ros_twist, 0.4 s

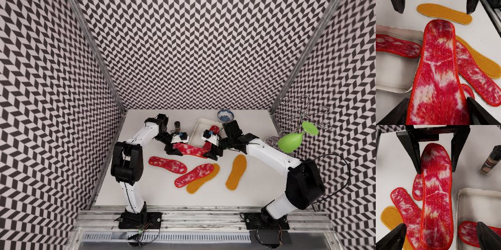R 309 -19 165, 15 76 -63, 98 -21 -1, 88. L 329 107 129, -13 -72 -69, -99 17 1, 75. Camera -116 69 889, 63 1 -78, 0 -100 -1

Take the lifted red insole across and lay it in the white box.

right_twist: {linear: {x: 0.000, y: 0.003, z: 0.001}, angular: {x: 0.00, y: 0.01, z: 0.00}}
right_gripper: {position: 0.089}
left_twist: {linear: {x: 0.000, y: 0.000, z: -0.001}, angular: {x: 0.00, y: 0.00, z: 0.00}}
left_gripper: {position: 0.040}
